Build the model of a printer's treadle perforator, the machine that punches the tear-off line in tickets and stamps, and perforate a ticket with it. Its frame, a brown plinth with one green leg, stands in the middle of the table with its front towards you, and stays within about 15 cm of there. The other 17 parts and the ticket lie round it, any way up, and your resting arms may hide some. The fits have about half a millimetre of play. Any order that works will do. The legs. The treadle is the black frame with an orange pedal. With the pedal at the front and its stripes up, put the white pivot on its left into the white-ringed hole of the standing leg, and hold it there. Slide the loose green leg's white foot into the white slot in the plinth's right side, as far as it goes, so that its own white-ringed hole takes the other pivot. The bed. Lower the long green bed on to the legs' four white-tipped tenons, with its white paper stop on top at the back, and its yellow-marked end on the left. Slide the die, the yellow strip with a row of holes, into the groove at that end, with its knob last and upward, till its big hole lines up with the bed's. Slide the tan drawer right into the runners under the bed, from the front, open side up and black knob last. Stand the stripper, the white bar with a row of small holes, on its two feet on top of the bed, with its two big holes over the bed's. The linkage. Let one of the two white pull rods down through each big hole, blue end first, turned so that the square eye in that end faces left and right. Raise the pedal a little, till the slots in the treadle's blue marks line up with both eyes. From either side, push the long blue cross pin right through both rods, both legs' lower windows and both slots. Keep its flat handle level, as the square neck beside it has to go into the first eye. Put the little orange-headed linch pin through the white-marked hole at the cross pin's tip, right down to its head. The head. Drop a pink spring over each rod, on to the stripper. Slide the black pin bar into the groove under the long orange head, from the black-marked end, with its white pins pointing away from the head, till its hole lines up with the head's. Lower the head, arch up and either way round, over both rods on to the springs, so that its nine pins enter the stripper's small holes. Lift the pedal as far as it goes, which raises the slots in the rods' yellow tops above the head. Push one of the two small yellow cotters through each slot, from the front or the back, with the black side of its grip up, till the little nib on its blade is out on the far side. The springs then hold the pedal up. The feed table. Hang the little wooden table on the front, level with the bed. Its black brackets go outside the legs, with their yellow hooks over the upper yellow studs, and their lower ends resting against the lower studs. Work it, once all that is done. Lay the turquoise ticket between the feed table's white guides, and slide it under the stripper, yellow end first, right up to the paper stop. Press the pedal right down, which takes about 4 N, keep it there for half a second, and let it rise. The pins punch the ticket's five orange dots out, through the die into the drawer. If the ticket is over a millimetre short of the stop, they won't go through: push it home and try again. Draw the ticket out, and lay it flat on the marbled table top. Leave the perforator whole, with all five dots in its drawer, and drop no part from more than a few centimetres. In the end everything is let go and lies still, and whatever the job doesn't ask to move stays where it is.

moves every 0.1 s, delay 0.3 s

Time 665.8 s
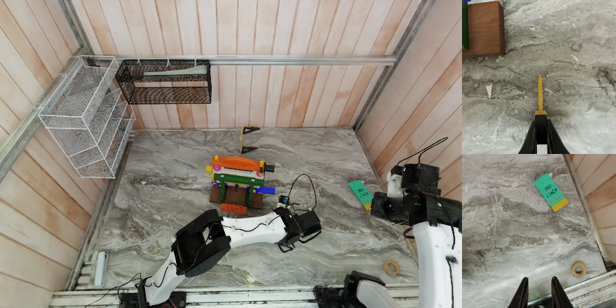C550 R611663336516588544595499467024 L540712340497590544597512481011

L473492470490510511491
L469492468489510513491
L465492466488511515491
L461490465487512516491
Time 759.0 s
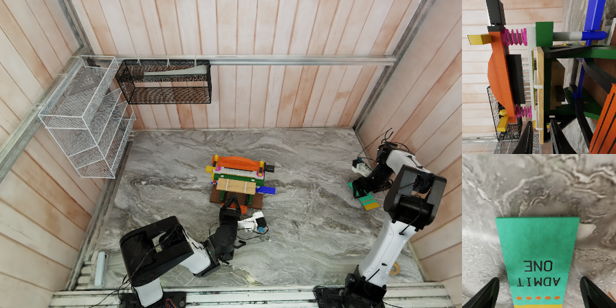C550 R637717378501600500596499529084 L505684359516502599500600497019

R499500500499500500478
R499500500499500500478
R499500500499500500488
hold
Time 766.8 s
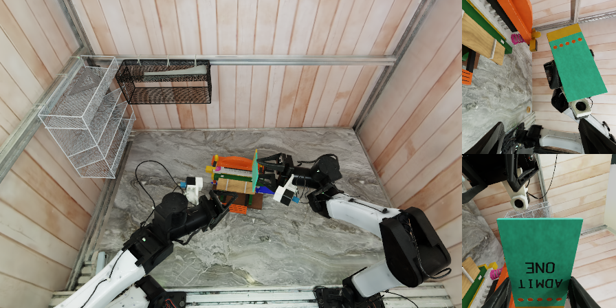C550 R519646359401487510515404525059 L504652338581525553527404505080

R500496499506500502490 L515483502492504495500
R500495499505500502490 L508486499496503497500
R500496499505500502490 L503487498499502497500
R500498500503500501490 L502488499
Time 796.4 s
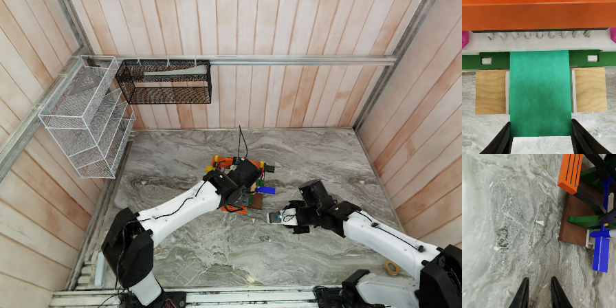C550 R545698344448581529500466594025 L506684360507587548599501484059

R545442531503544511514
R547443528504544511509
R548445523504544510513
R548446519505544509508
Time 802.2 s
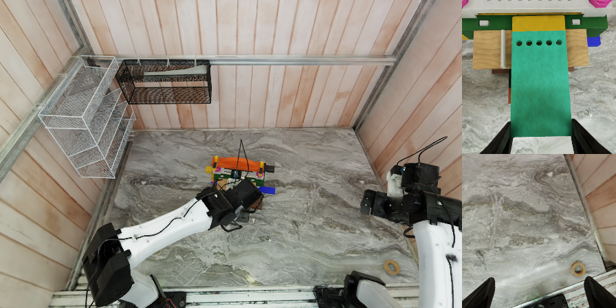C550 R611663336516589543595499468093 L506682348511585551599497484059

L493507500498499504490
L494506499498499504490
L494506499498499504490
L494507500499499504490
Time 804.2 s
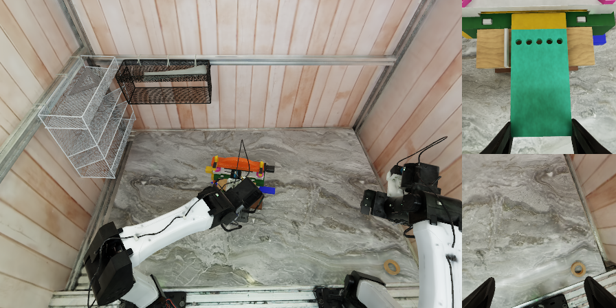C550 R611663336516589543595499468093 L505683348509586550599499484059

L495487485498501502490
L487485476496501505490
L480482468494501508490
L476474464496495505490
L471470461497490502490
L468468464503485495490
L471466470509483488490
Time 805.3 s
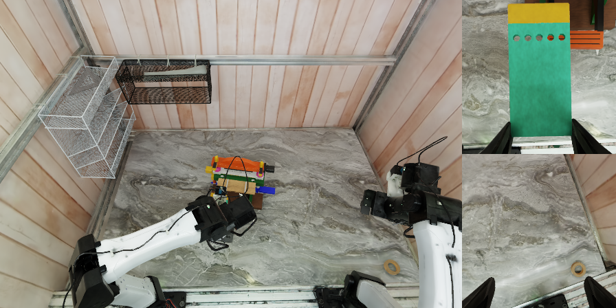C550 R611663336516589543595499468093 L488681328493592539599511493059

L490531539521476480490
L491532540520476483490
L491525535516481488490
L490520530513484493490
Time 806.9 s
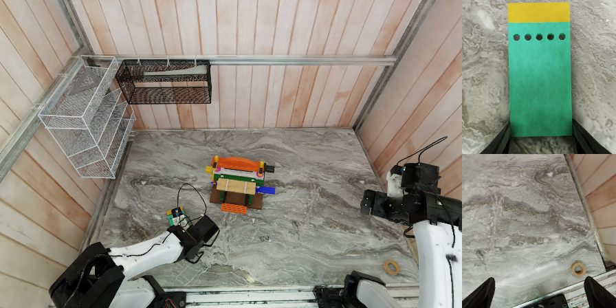C550 R611663336516589543595499468093 L460717334474585545591505542059

L512500507503503495490
L512500506503503495490
L512500506503503495490
L511500506503503495490
L511500506502503495490
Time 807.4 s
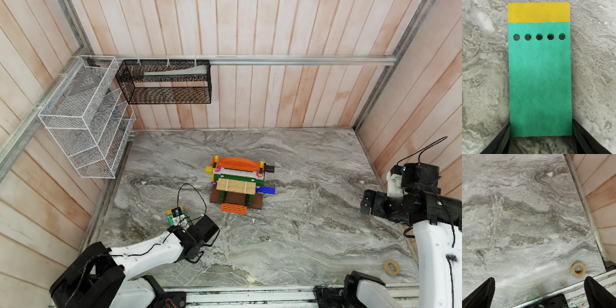C550 R611663336516589543595499468093 L460717335474585546590505542059

L512500505502503495490
L512500505502503495490
L511500505502503495490
L510500505502503495490
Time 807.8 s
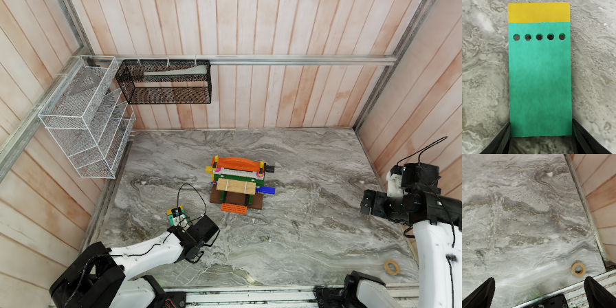C550 R611663336516589543595499468093 L460717335474585546590504542059

L509500504502503495490
L508500504502503495490
L507501503501503496490
L507501503501503496514
L506501502501503496500
L492504487494502502521
L481507473487501507509
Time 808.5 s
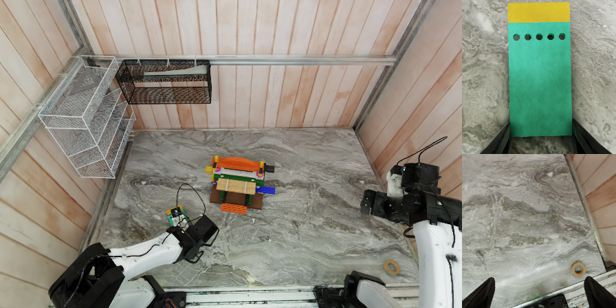C550 R611663336516589543595499468093 L460718335475585547590503543059

L488496472489503507505
L496485472491505506500
L496476471490505507500
L498468477491503506500
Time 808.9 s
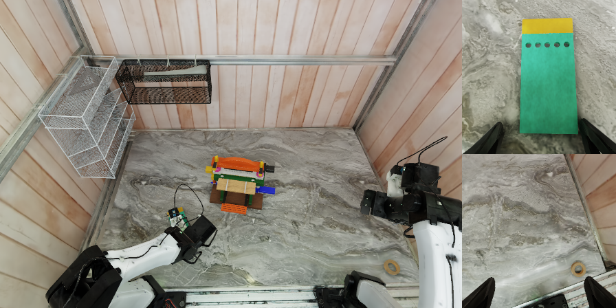C550 R611663336516589543595499468093 L457717334472584546589505545080

L499456482484510508500
L502447487478518508500
L513439498472528497505
L519437504467534488505
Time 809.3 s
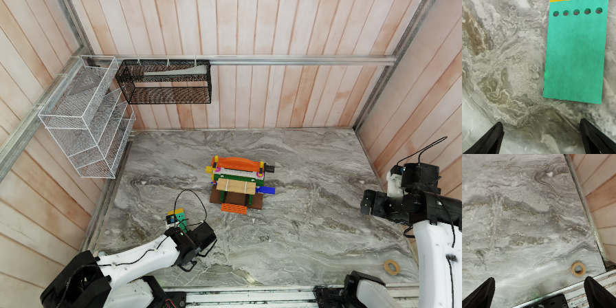C550 R611663336516589543595499468093 L452714323463587532589524538080

L508437526479530477506
L496439544492525471500
L463440543511510477505
L443437538525501486500
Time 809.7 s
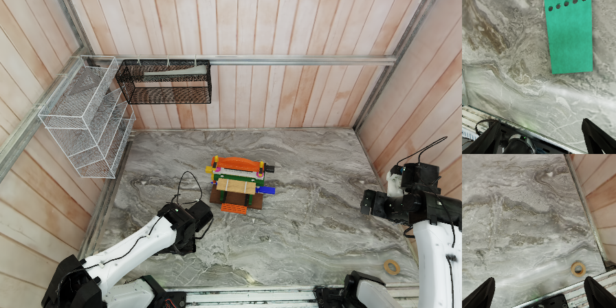C550 R611663336516589543595499468093 L453697322468594510594531515086

L445437527534494494500
L454435524540490498500
L471440523539495502500
L479444524537499505500
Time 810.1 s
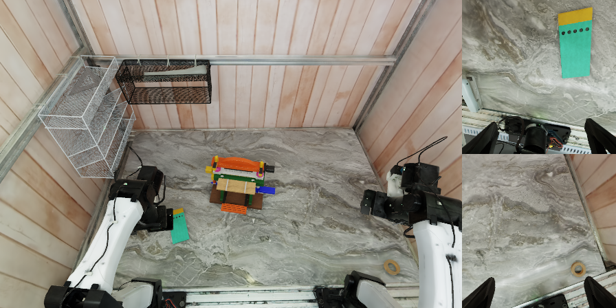C550 R611663336516589543595499468093 L437683328488599506597510521091

L487454528530503507500
L491461530526505507500
L494465531522505507500
L493466530522504507500
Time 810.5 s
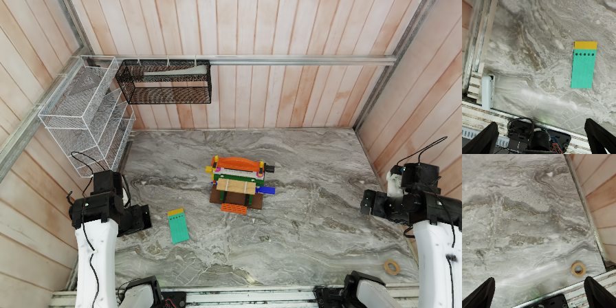C550 R611663336516589543595499468093 L428673326489596524594502535091

L493467530521503507500
L493467529521503507500
L493471527519502507500
L495478522515502505500
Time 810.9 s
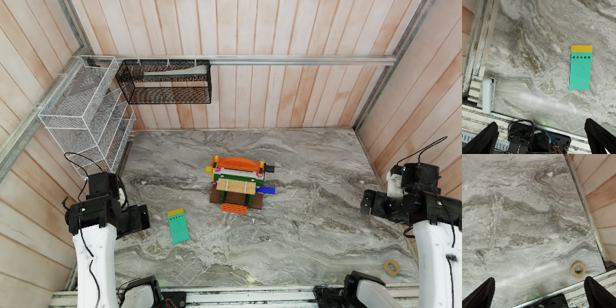C550 R611663336516589543595499468093 L428671327490595528594500533091

L496485517511501504500
L496491514507500503500
L497495510505500502500
L498497506
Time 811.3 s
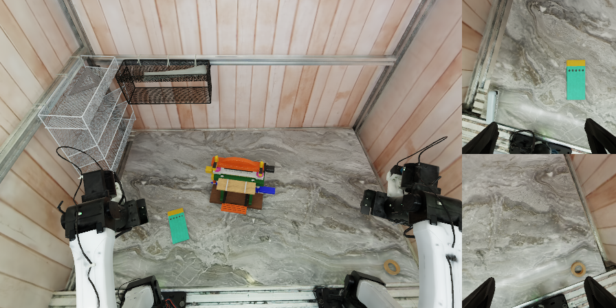C550 R611663336516589543595499468093 L427666331486591539595500532091

L498499503
hold
hold
L500501499
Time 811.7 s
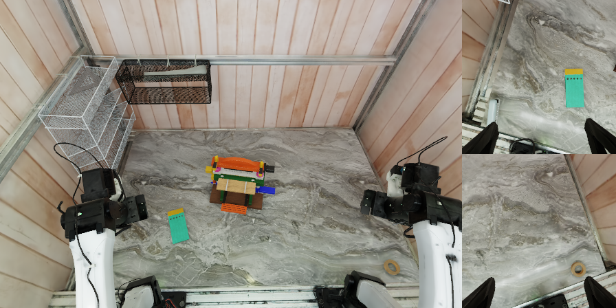C550 R611663336516589543595499468093 L426664334485588544595500531091

L500502498
L500501498
L499501499
L500501499
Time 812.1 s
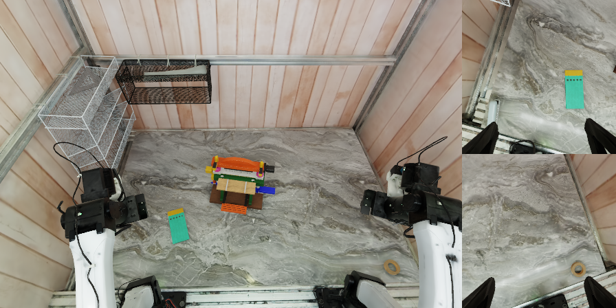C550 R611663336516589543595499468093 L426663334485588545595500531091

hold
hold
hold
hold
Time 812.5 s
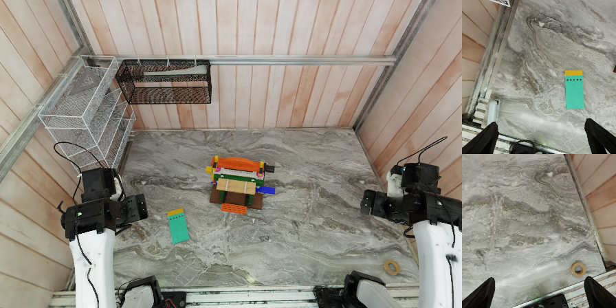C550 R611663336516589543595499468093 L426663334485588545595500531091

hold
hold
hold
hold
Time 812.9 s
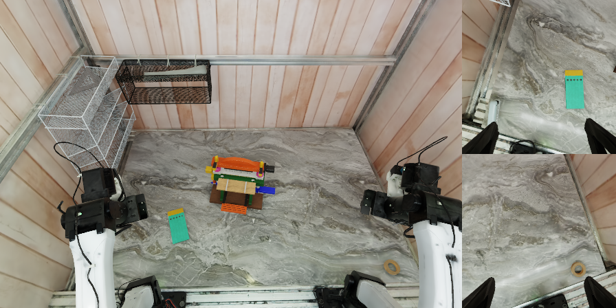C550 R611663336516589543595499468093 L426663334485588545595500531091

hold
hold
hold
hold
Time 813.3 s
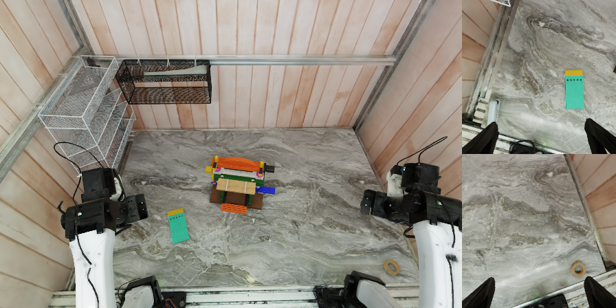C550 R611663336516589543595499468093 L426663334485588545595500531091

done
